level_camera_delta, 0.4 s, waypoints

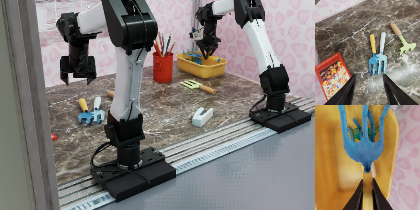R 241 479 1694, 2 94 35, 77 -24 59, 20. L -256 408 1129, -18 84 52, 97 6 24, 58. Camera 562, 0 40 92, 100 -1 0

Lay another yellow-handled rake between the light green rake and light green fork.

R504459490498500500480 L500500500500500500499
